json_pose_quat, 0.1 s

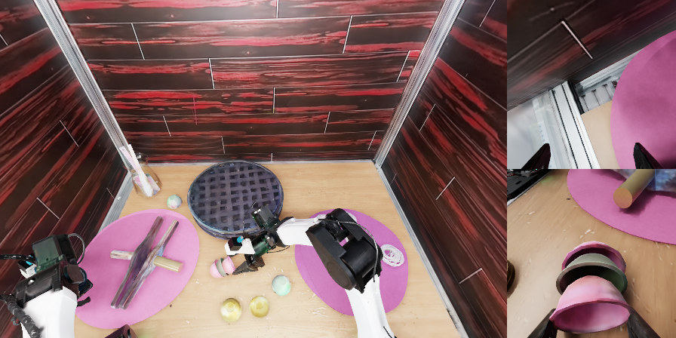R 253 64 27, -32 80 -50, 93 36 -2, 58. L 98 481 160, 0 65 -76, 87 -37 -31, 70. Camera -75 -27 796, 70 3 -71, 2 -100 -3
{"right": {"position": [0.253, 0.064, 0.027], "rotation": [0.419, -0.493, -0.711, -0.276], "gripper": 0.058}, "left": {"position": [0.098, 0.481, 0.160], "rotation": [0.297, -0.809, -0.475, -0.176], "gripper": 0.070}}

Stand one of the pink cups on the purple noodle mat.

{"right": {"position": [0.258, 0.051, 0.061], "rotation": [0.418, -0.498, -0.708, -0.276], "gripper": 0.056}, "left": {"rotation": [0.297, -0.809, -0.475, -0.177]}}
